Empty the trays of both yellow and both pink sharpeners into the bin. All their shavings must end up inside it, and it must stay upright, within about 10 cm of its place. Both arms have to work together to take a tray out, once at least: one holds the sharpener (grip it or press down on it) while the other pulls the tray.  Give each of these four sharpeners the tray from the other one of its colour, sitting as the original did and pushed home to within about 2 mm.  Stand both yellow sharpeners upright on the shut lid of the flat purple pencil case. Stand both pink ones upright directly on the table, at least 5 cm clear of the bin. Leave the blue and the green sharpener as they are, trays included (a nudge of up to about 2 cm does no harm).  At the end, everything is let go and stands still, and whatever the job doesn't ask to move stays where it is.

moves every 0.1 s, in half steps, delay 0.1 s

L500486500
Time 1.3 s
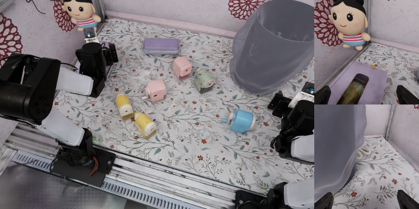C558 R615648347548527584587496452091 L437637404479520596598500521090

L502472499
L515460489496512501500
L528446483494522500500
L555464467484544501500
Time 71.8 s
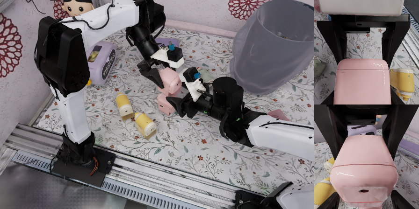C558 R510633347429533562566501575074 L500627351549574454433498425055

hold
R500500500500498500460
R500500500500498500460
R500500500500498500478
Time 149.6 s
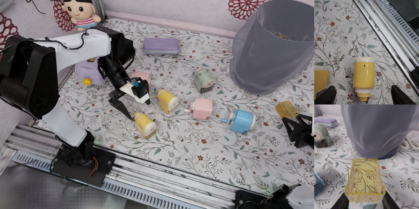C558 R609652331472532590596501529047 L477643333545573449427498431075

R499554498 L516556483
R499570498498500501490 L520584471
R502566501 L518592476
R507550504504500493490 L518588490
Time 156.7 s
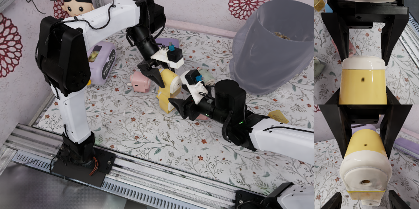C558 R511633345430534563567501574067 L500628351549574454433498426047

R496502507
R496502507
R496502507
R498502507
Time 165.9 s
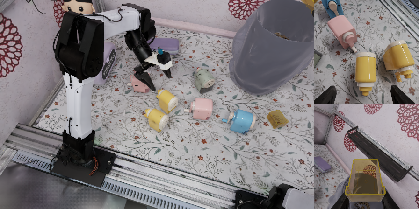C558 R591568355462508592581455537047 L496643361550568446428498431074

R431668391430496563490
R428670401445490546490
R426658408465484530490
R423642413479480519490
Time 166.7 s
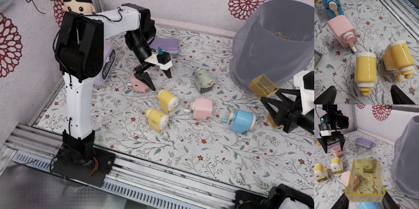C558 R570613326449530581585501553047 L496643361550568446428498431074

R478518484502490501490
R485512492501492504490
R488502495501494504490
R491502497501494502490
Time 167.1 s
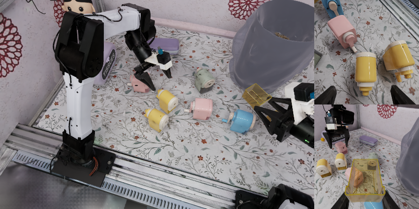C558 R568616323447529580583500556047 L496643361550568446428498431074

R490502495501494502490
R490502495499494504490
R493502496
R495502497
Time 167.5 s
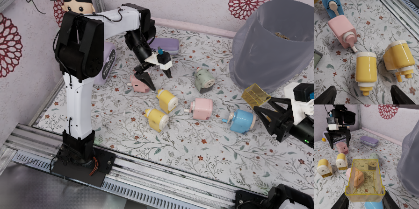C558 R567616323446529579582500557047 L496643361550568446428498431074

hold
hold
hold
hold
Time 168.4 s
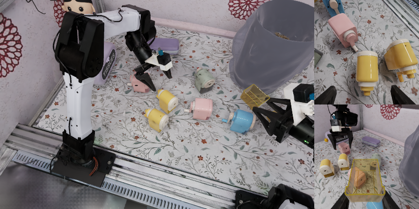C558 R567616323444528578581500558047 L496646361550568446428498430074

L533576458
L530570476505500494500
L524550497506498492500
L517540501504496493500
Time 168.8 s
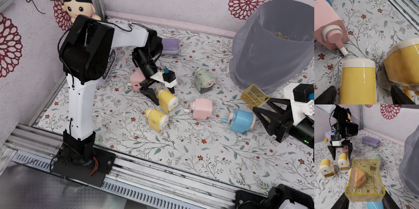C558 R567616323444528578581501558047 L499658354547569444427495432074

R490506501499500498490 L512526498500498494500
R480510504497498497490 L508514493
R452524508494494494490 L508504491497500497494
R433532514493494492490 L507502489497500497494
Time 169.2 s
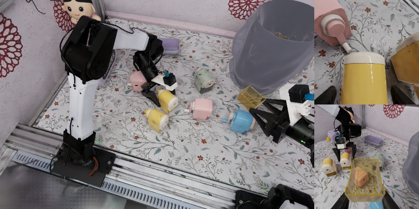C558 R563618323441529575579501561047 L500662355549569447427498431073

R415544522491494490490 L505502488495500497487
R411548531490498488490 L505502488495498497490
R412546542491502486490 L503502489496498499464
R412544548493506485490 L501502491496500499469
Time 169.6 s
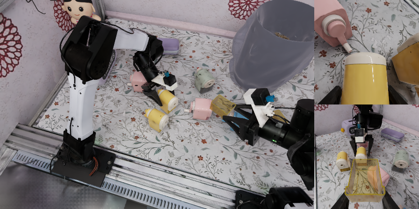C558 R545627323432538562568504573047 L500662355550568446428498431054

R421532549500508487490 L503498495498500499483
R428520551503508491490 L501500498500500500483
R446494556509512495490 L499486498500500500483
R456466560515512502490 L498474499
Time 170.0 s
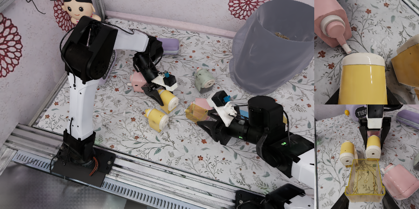C558 R530640325433552553565506576047 L500662355550568446428498431047

R464446561518512505490 L497442497
R471440555519510507490 L498408494500498500490
R481450541516508505490 L500364492501494498490
R490458530514506504490 L500328485505490496490
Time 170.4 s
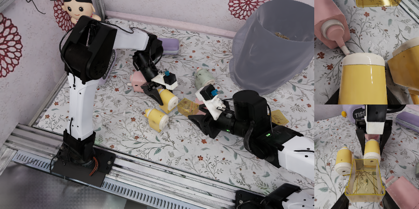C558 R524639331434551555566504575047 L500658354549567445428495430047

R494466523511506503490 L498326480503490497490
R496468520509506503490 L496340474499490498490
R495468518509504503490 L494384475496492499490
R495466518509504503490 L493418477494492502490
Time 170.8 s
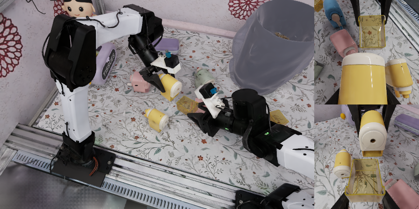C558 R524638332435550557567503574047 L501636353553568450431500427047

R495470516509504503490 L493446483496494501490
R497482509505502503490 L495456489
R499496504 L498460494
L499460496506498494490
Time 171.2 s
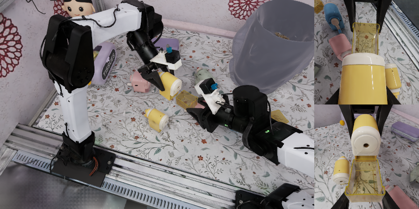C558 R523634334435547559568502573047 L500633351552568448433494426047

L499460498506500494490
L499460498506500494490
L499466498506500494490
L499478498505500494490
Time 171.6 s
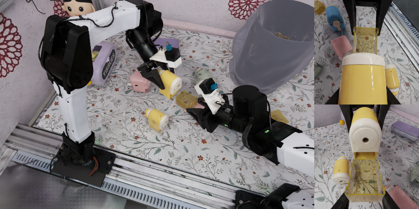C558 R523634334435547559568502573047 L500630351553568449433496426047

L499494498
hold
L501506502
L501506502
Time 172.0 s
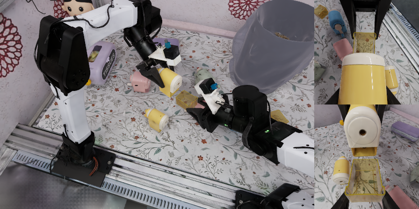C558 R523634334435547559568502573047 L500627350554568450433498425047

L501506502
L501506502
L501506502
L501506502
L501506502
L501504502
R498492501499496496490 L500504500
R497486503498494494490 L500504500
R492486507498494494490 L500504500
R492498507498496492490 L500504500
R493510504496496493490 L500504500
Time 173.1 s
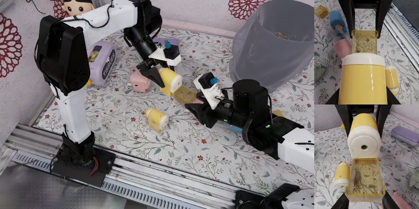C558 R522630336434546559567501574047 L500627351554568450433498425047

R493508504498498494490 L500504500
R495502504501498498490 L500504500
R496496501 L500504500
R498492499
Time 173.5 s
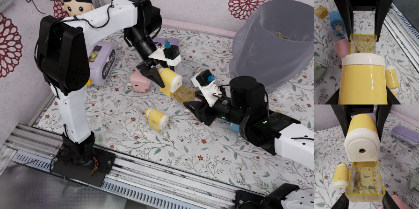C558 R521630337434547558567502574047 L500627350554568450433499426047

R496486499504498501490
R498488499
R498488499
R498490499
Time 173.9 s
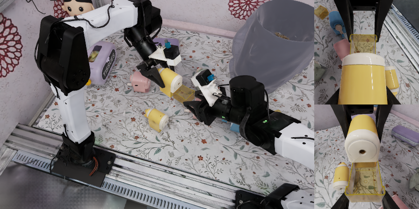C558 R521630337434547558567502574047 L501627350554567450433498426047

R496488499
R498488499
R498488499
R498490499
R498490499
R498490499
R498490499
R498490499
R498490499
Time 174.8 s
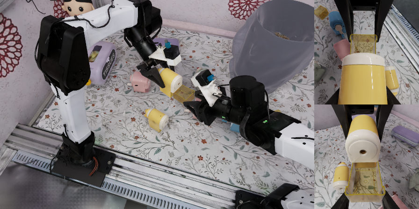C558 R521630337434547558567501575047 L501627350554567450433498425047

R498492501
R496492501
R496492501 L499504502
R497492503 L499504502
R499492502 L499504502
R499494502
R499494502
R499494502
R499494502
R499494502
R499494502
R495492504
R492492507
R488492510504500505490
R485494513506498506490
R482496516509498510490
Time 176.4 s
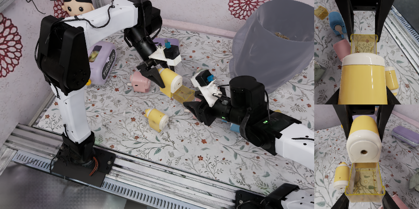C558 R521630337434547558566501575047 L501627350554567449433498425047

R482498516513498515490
R483500514519498519490
R486502510520498523490
R488500510514500519490 L501496498
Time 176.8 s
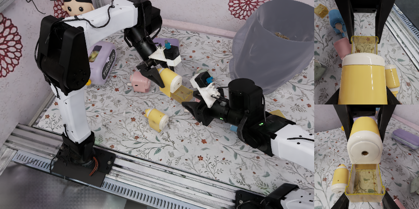C558 R520631338432542560566500575047 L500628351554568451433499426047

R490496507510500514490 L501496496
R492492507507500510490 L501496496
R492492507505500509490 L501494496
R488496510505500509490 L501496496
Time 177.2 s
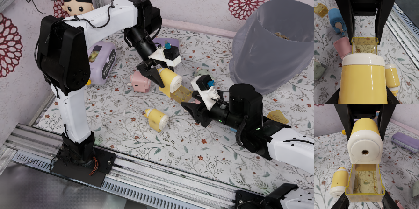C558 R519632339431538561566500575047 L500628351554569451433499426047

R485500513505500509490 L503494495
R482502516507500508490 L503496495
R481504519504500507490 L501496498
R479506519
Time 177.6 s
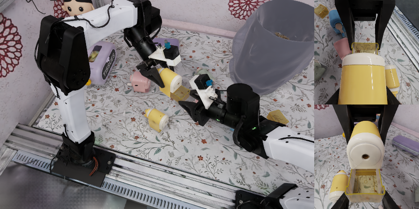C558 R517632340429534562566500576047 L500628351554568450433498425047

R477506522
R477504522
R477502522497502497490
R479502521
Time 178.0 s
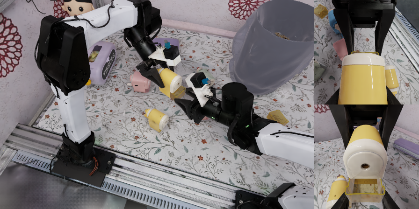C558 R514632343428532562565501576047 L500628351554568450433498425047

R480502523
R482502522
R485504519
R493504512
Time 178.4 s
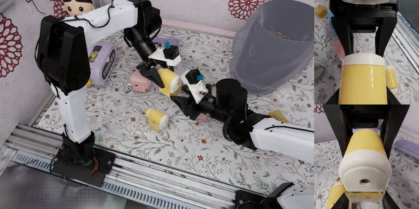C558 R511632345428533561565501576047 L500628350554567450433497425047

R500504506
R500504506
R500504506
R500504506
R500504506
R500504506
R499504504
R499506504
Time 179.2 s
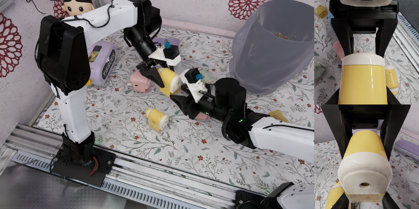C558 R511632346428533562565501576047 L500627351554568450433498425047

R499506502
R499506502
R501504502
hold
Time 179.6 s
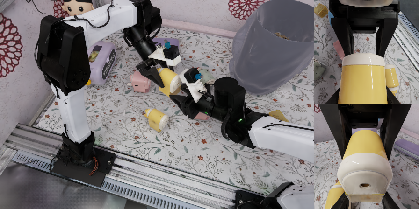C558 R511632346429533562566500575047 L500628351553568450433498425047

hold
L501498498
R500502500500500500519 L501498498
R500502500500500500519 L501498496
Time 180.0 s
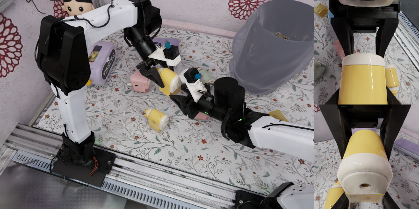C558 R510632346429534562566500575049 L500628351554568451433498425047

R502504499498500499515 L501498496
R512534492489500493500 L497496497
R515550489484502490500 L494494495
R515550487484502490500 L494494495
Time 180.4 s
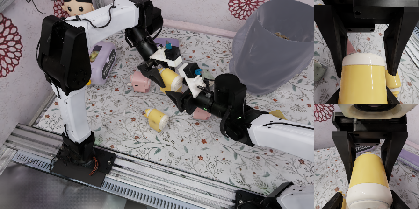C558 R509626347427527563565498576065 L501628351553569451433499426047

R519546481487500491500 L496496495
R525536478489500493500 L496496495
R534518469494500495500 L496496495
R545496463 L496496495
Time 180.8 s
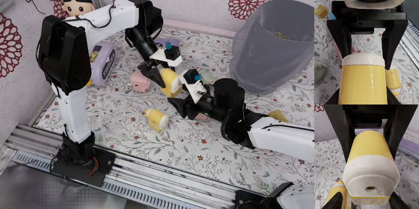C558 R511633345429534561565501576065 L501628351554568450433499426047

R542486466 L497498497
R532488474 L498498499
R516496483 L498496499
R509502489 L498496501
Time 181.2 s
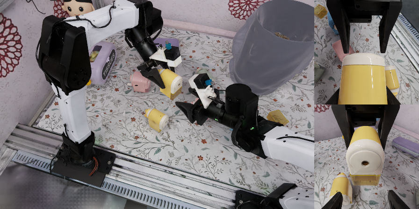C558 R517632340429533562566501575065 L501628350553568449433498426047

R506502494 L498496501
R505498496
R505496496
R505496496
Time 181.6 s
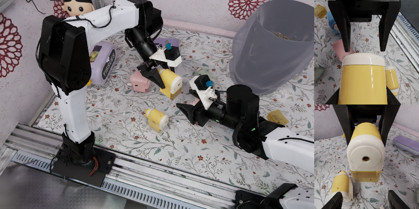C558 R517632339429534561566501575065 L501628350553568449433497426047

R503496497
hold
hold
hold
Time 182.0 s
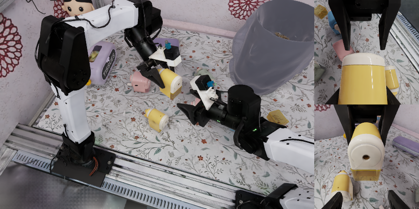C558 R517632339429534562565500576065 L501628350554568450433498426047

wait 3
R508492493 L500502508500494500490
R517484486 L499502517500488500490
R540464467 L496504541500470500490
R556450451 L497504564501456498490
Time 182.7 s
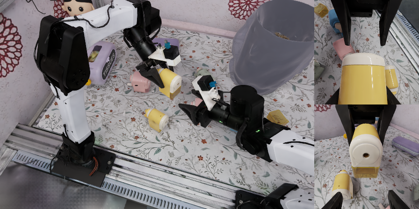C558 R519630338429533562566500575065 L500628351555568451436497424047

R584468447496504499500 L494508596501432498490
R599496449493508498500 L495508621503416497490
R618548462486516494500 L498508643505402496490
R626574468482518495500 L499506661507392496490
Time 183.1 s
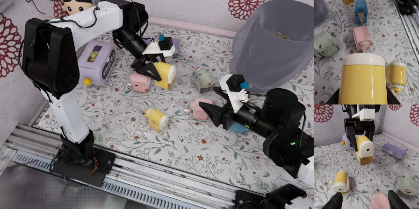C558 R535620331432527569571497571065 L496630361567568470464494407047

R630580473484520496500 L499508674510386497490
R628572473487518500500 L494506686512382498490
R620564474492514500500 L490502693515378500490
R615558473496510501500 L486496701518376499490
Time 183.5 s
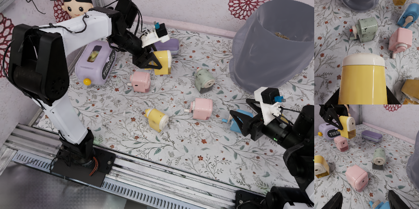C558 R561630329449531580584499554065 L495634379571570504516490402047

R611558472497508503500 L481490703520372498490
R611556472499506502500 L477492704520370498490
R608552475501504504500 L474500702519370500490
R609544479506506500500 L474494702521370500490
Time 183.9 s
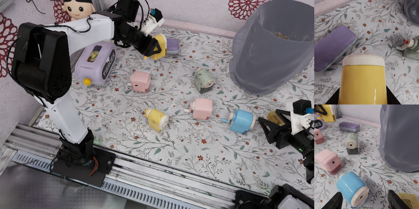C558 R586641325463535586592502538065 L492637401554573541567493426047

R611532487511506496500 L474478688527380500490
R615528494514508491500 L469468671529388499490
R585538505514504490500 L471470637529408499490
R556552512514500490500 L471480609525424501490
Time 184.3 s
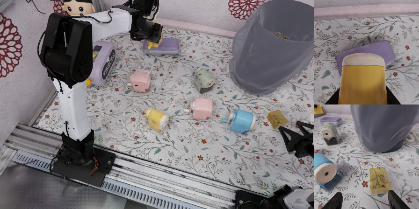C558 R606651321472536589596507527065 L492640424524574563594497467047

R524546518512496490500 L476504572521448502490
R512540517510496493500 L482520551518464503490
R504518513511496495500 L491524540518476503490
R501504510508496498500 L497522537520482502490
